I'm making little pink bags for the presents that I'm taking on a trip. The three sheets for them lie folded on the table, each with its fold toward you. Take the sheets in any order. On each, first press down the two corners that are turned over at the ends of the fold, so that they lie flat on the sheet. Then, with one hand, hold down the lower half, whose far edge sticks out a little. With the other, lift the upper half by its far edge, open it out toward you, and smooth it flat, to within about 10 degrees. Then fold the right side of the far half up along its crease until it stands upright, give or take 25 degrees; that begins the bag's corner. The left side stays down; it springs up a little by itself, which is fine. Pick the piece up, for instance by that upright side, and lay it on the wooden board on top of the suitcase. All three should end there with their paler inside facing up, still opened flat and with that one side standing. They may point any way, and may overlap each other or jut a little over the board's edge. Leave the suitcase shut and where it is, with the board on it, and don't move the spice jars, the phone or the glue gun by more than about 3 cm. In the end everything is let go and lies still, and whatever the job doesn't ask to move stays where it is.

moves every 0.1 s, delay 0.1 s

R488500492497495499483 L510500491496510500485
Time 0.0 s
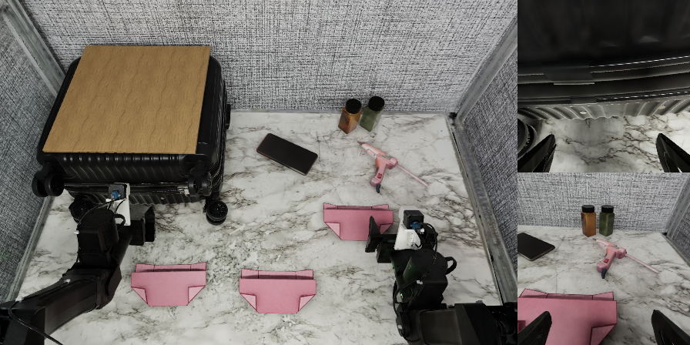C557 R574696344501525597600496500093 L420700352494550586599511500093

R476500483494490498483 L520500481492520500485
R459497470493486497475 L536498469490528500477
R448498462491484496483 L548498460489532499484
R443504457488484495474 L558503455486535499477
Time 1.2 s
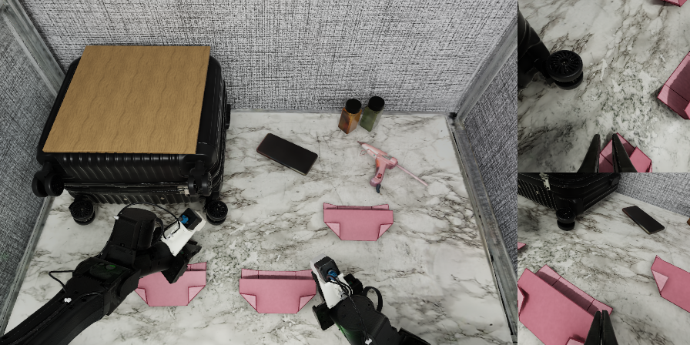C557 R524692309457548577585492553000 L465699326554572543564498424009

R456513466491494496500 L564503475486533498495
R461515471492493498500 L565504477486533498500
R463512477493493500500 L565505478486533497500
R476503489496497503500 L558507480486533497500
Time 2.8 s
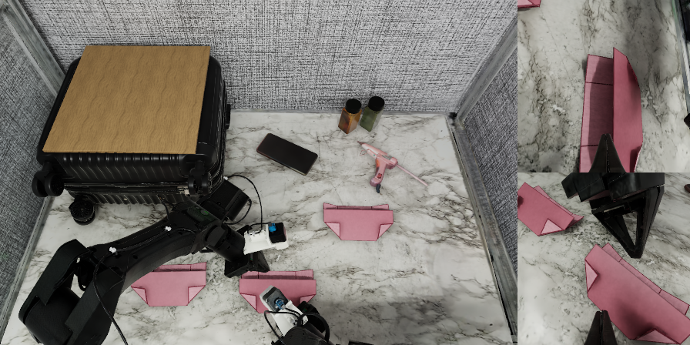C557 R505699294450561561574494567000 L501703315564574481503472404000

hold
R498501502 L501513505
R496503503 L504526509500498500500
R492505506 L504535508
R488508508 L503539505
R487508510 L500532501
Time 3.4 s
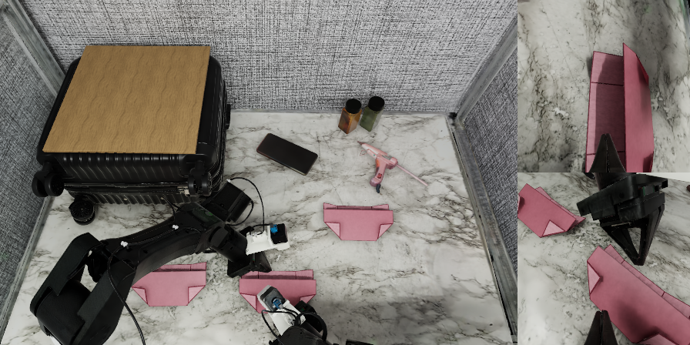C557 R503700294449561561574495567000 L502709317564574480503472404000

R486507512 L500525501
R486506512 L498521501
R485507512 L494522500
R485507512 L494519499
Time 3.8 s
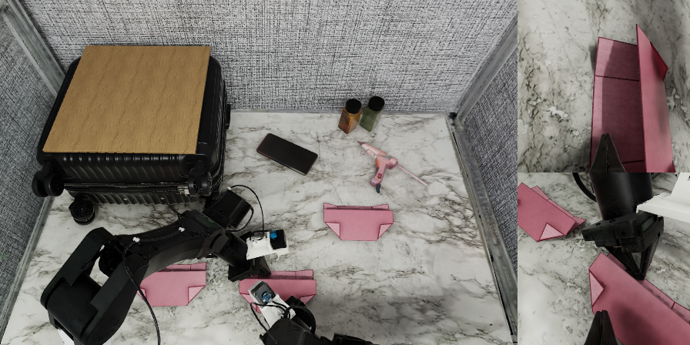C557 R499702297450562561574495567000 L502715317564574481503473404000

R486507512 L495514500
R486517512 L495512501
R486527513 L495512500
R492535512 L494512500498499502500
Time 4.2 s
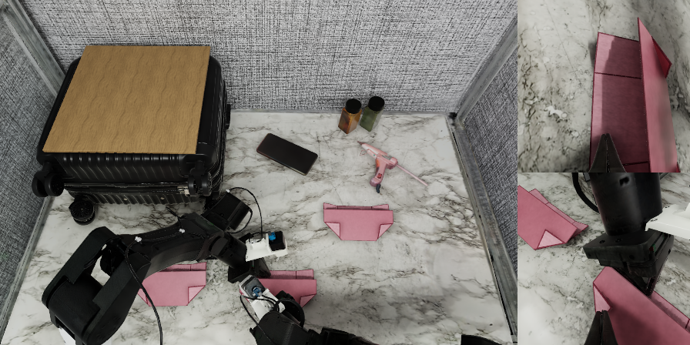C557 R495706300450561561575495567000 L502717317565573481503473404000

R496534512 L494512499498499502500
R498522509503499502500 L494512499499499503500
R502517506 L495512499500499504500
R506513502 L495512498499499505500
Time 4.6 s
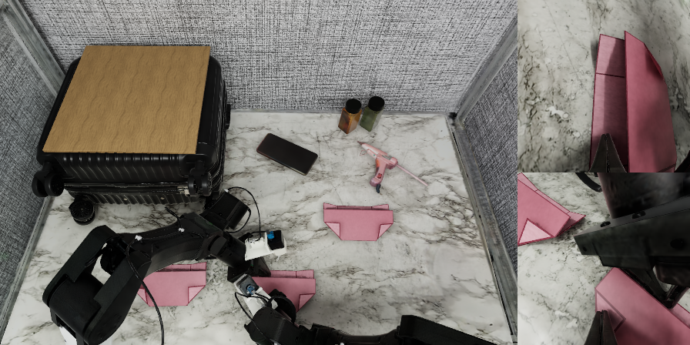C557 R492714303449560561575496566000 L502717317567572481502472404000

R509515500500499497500 L495511498499499505500
R515496495494502499500 L495511498499499505500
R520477492489505501500 L494511498499499505500
R540472490484508505500 L494511498499499505500
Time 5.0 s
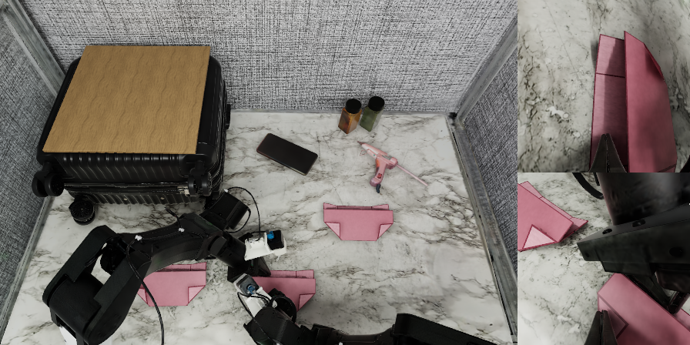C557 R491712303446559561575499567000 L502717317567571481502472404000

R557479490481510506500 L495511498499499505500
R573506492477511503500 L495510498499499504500
R581529490474510500500 L495510498499499504500
R565545491475508498500 L495510498499499505500
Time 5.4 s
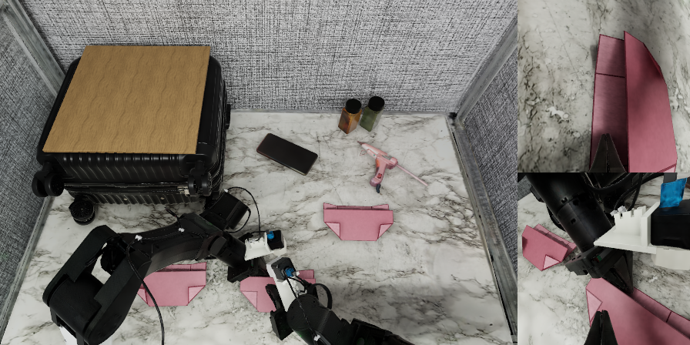C557 R505697304443556560580520557000 L502717317567571481502472404000

R547550491478505498500 L495510498499499505500
R523555491484500497500 L495510498499499505500
R511555493489498497500 L494510498499499505500
R502539495495497499500 L494510498499499505500
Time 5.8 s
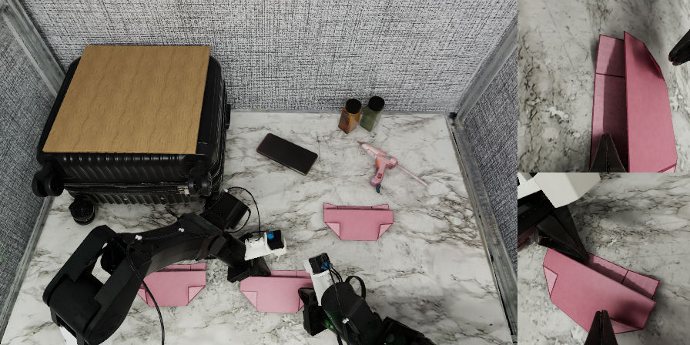C557 R520709304450568553585528545000 L502717317567571481502472404000

R498520499 L494510498499499505500
R499508499501499503500 L494510498499499505500
R503508497 L494510498499499505500
R505491496498500500514 L495510498499499505500
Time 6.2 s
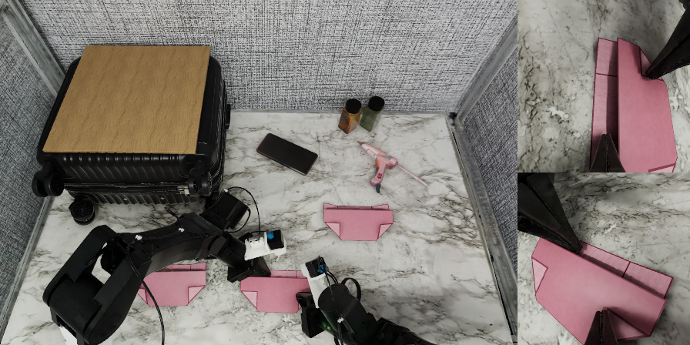C557 R519714304448568552584530546000 L502717317567571481502472404000

R506474496496500500510 L495510497499499505500
R507468509494501502521 L494510498499499505500
R509474521491502502513 L494510498499499505500
R511502527485502499521 L494510498499499505500
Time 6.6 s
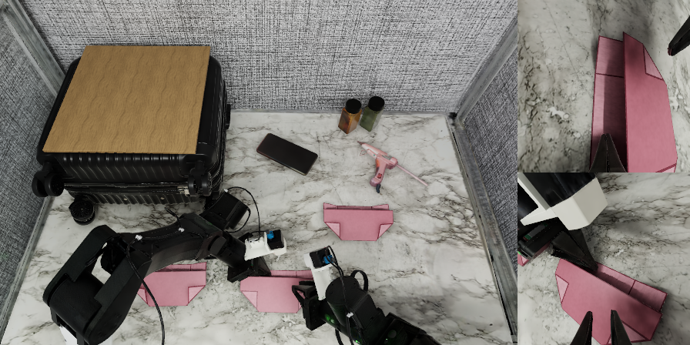C557 R518701309443562555582536545020 L502717317568571481502472404000

R507517525483499499514 L495510498499499505500
R500526517484498502516 L494510498499499505500
R496526510486498505509 L494510498499499505500
R495518502491497505505 L494510498499499505500
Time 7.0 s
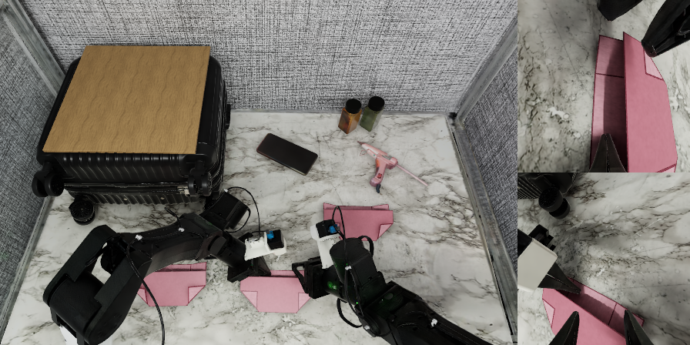C557 R521704319445569548584543534043 L502717317568571480502472404000

R495508501496498504500 L494510498499499505500
R496499501500498503500 L494510497499499505500
R497499501 L494510497499499505500
L494510497499499505500
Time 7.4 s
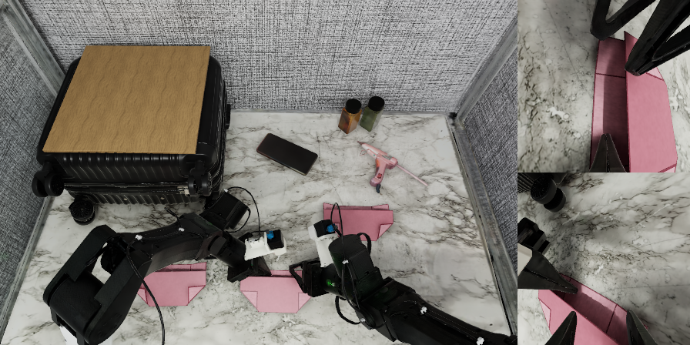C557 R520707319443569544582547533046 L502717317568571480502472404000

L494510498499499505500
R500502500 L494510498499499505500
R501503500 L494510498499499505500
R501503500 L494510497499499505500
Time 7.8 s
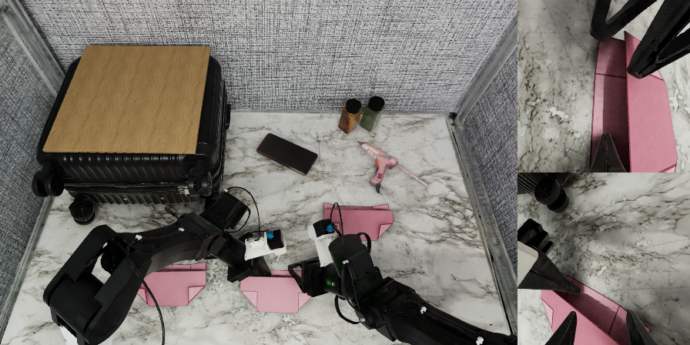C557 R519707319442569543581548534046 L502717317568571480502472404000

R501502500 L494510497499499505500
L494510497499499505500
L494510497499499505500
L494510497499499505500
R499505501497502501516 L494512500499499505500
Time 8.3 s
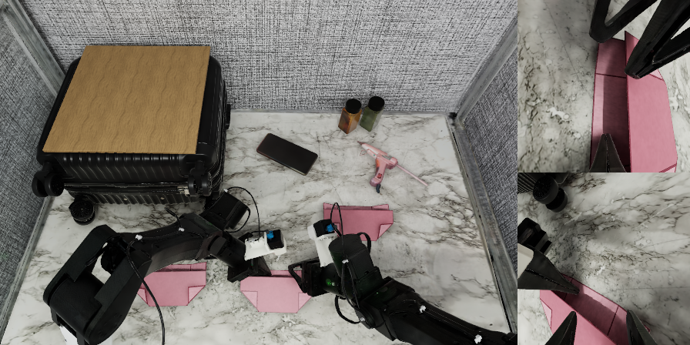C557 R519707319442569543581548533046 L502717317568571480502472404000

R498510502495503503516 L494513502499499505500
R498513499495503503511 L494513501499499505500
R498511496497503503500 L494513501500499506500
R497505488499502503500 L493513501500499507500
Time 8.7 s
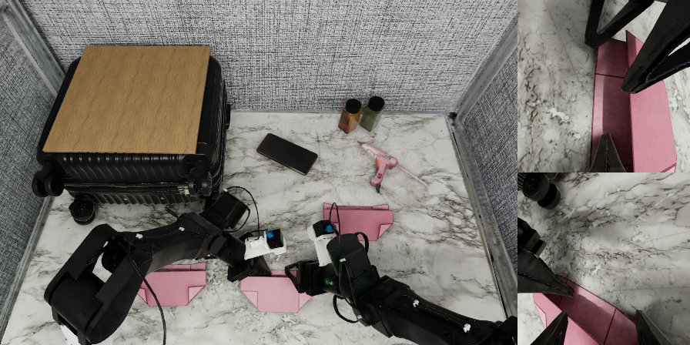C557 R519710320442570542581550530063 L502717317569570480502471404000

R499505479 L493513501501499507500
R498500473 L493513501501499507500
R498492472 L493513501501499507500
R494484474 L493513501501499507500
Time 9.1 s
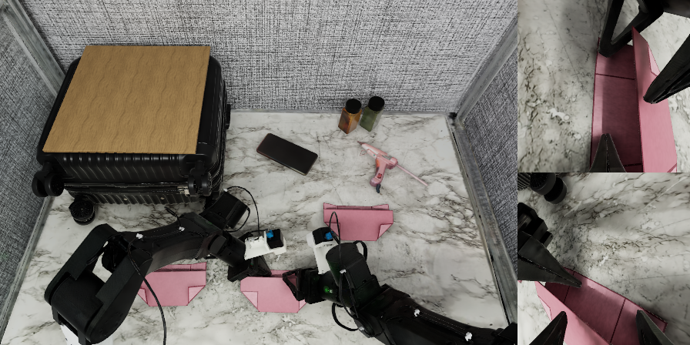C557 R518710315440568542580552530064 L502717317569570480502471404000

R489482472498501498500 L493513501501499507500
R478480467497501499500 L493513502501499507500
R470475467 L493513502501499507500
R465475465499503501500 L494513503502499507500
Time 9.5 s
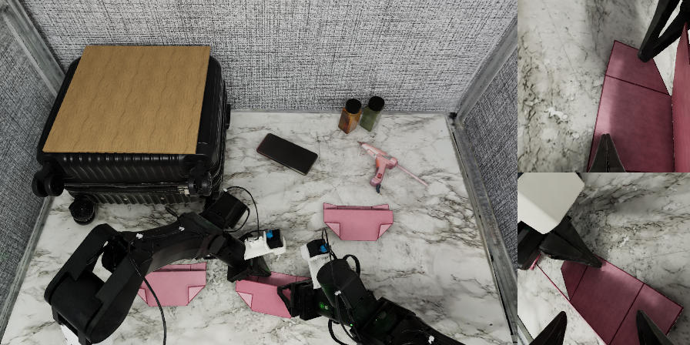C557 R513705305441570541581549531064 L502716317569570479502469405000

R463474463500504503500 L494513504502499507500
R466484458500504505500 L495514503503499507500
R473492460501505506500 L495514501502499507500
R491513471501509502500 L496512501502499506500
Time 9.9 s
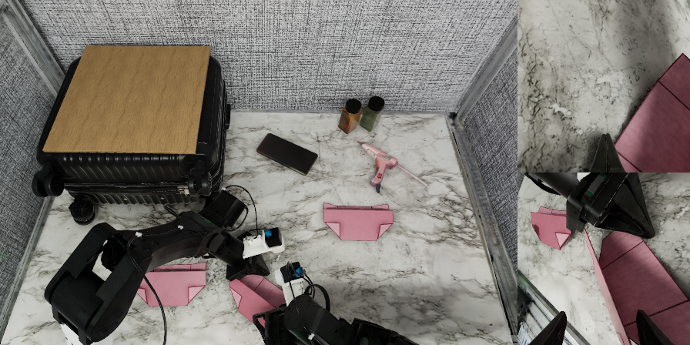C557 R501700290439570537579550536065 L501717318569570479502469405000

R499527478501510500500 L496512501502499506500
R506538490501510499500 L496512501502499506500
R508539499502509500500 L496512501502499506500
R506526504503507502500 L496512501502499506500
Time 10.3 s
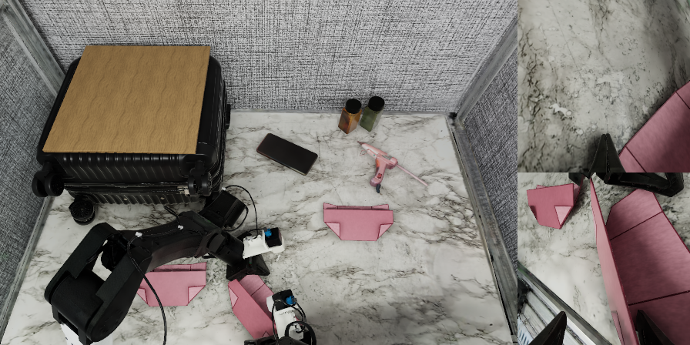C557 R498709281441571538580549533065 L501717318569570479502469405000

R505516501503505503500 L496512501502499506500
R507507498502504502500 L499502500502499506500
R512508494501503499500 L501492499502499506500
R512500497501509498500 L501487499502499506500
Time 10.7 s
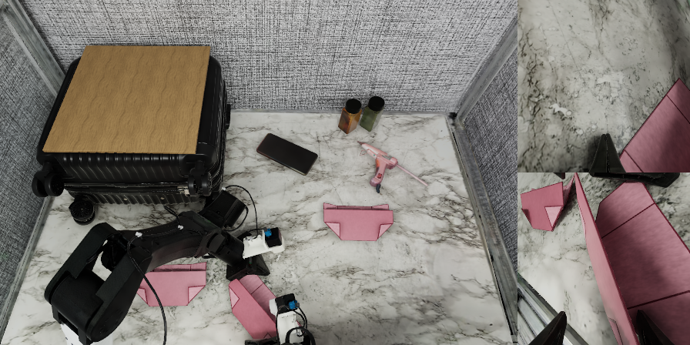C557 R498712281439568541579552531065 L501717318568570479502469405000

R513493500501514497500 L501483500503499506500
R513486505501519497500 L501483500502500504500
R511479510501522497500 L501484501
R523482518502522497492 L501484501
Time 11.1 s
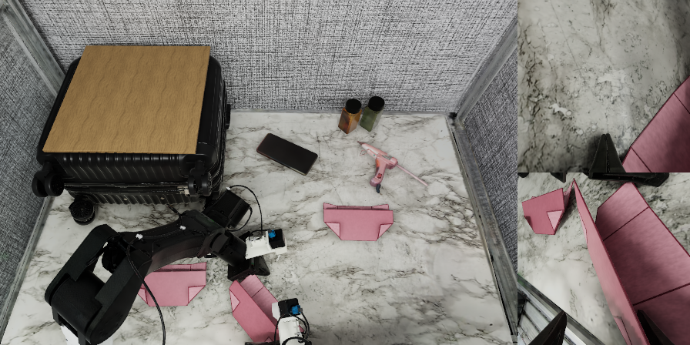C557 R498709280442568546581554523065 L502717317564574480504471404000

R537489524503521496492 L502484501
R548495528503520494491 L502484501
R551498530503520494495 L502483501
R553505530503519493493 L502484501
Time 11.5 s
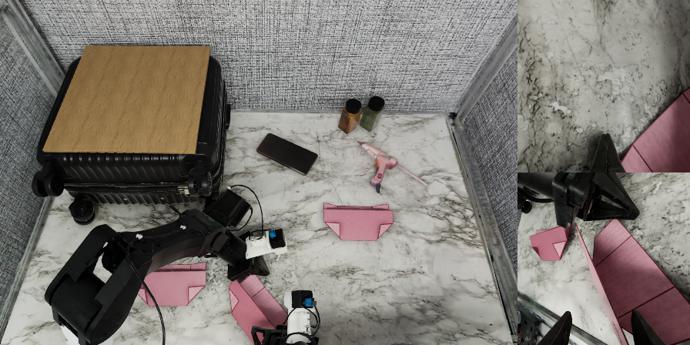C557 R502701286449565556582556509054 L501717317563575480505471405000

R553509528502518492495 L504484502502500497500
R552510527502517492493 L507486504503500496500
R549508526502517493500 L507489504502500496500
R550514535503520494492 L506493503501500496500
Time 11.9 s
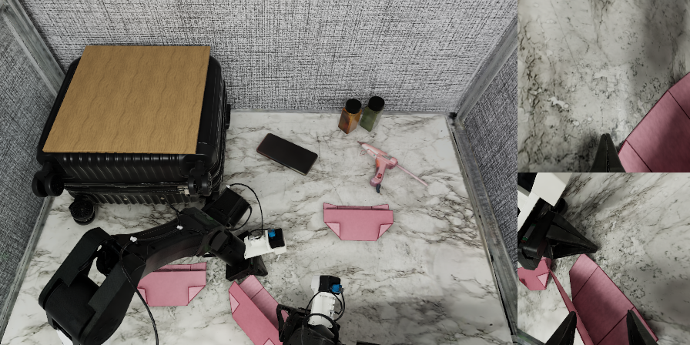C557 R514701295460565564583556495045 L500714317562576480506471405000

R550522545503524493494 L504496502501500497500
R538520533503518493500 L503498501
R520511516503509496500 L503498501
R507500504504502498500 L502498500
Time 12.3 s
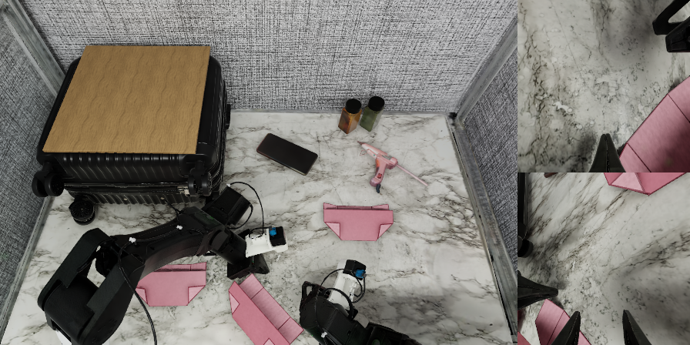C557 R526706307477567570582552477039 L501713318563576482506472404000

R506499502503502498500
R508501500502502497500
R508502499502502497500
R508502499502502497500
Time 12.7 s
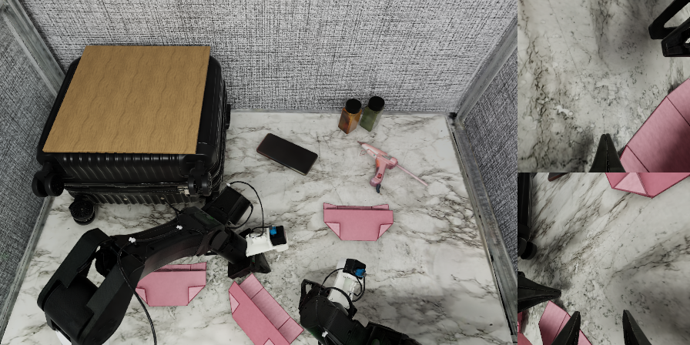C557 R526706308477566572582553478039 L502713318564575482505472404000

R507502499501501497500 L499502499
R504501499 L499502499
R502501499 L499502499
R502502499 L499502499
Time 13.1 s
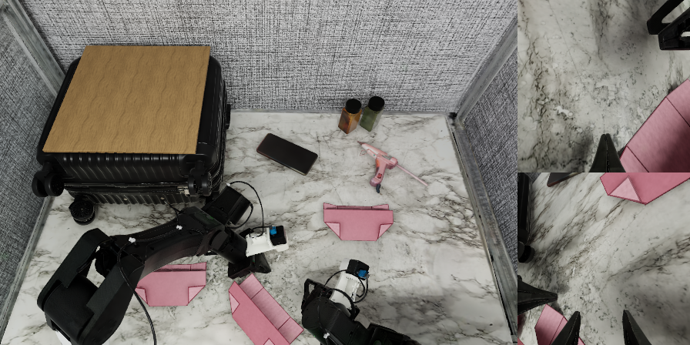C557 R528705308479565573582552477039 L502713318564574482505472404000

R502503498 L499502499
R501502498 L499502498
R501502499 L499502499
hold
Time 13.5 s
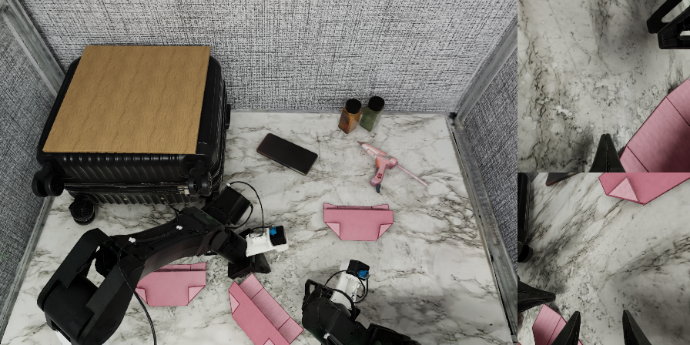C557 R528706308479565573583551477039 L502713318564574481505472404000

hold
hold
R491490493492503497505 L499489500500501499500
R483480486484506494505 L498479500501502498500
R464470475478509493510 L494462501502503496500
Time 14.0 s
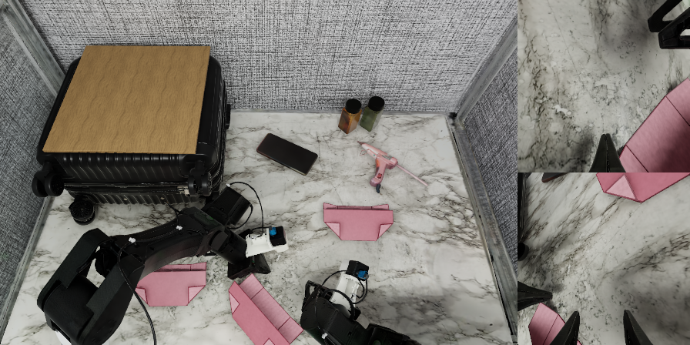C557 R527705307481568571584549476042 L502712317564574481505472404000

R457472465474512491507 L490448503503504495500
R458492454471514487510 L486447506503505495500
R462506450469516484506 L482453505502505496500
R463522450468516483500 L486473499500505498500
